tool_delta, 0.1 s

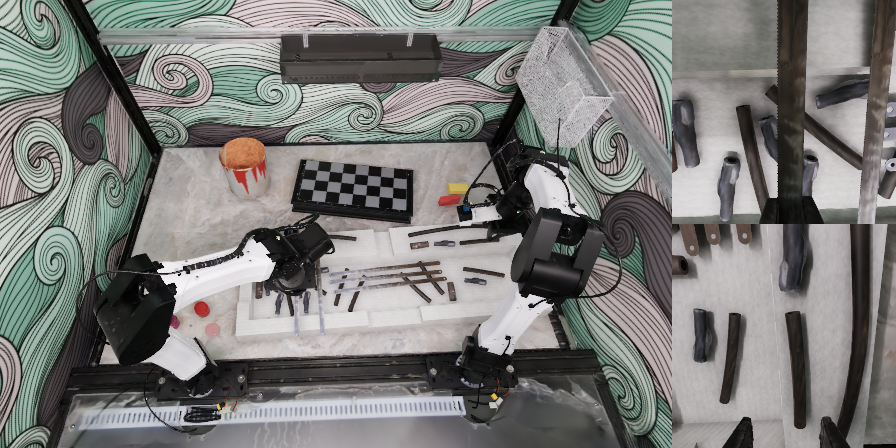R 393 794 506, -12 99 1, -3 -1 100, 36. L -86 830 382, 2 97 26, 100 -4 5, 11. Camera 918, 1 83 55, 100 -1 0

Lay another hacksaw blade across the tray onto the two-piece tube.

R498503499501496496501 L504495511503504497489
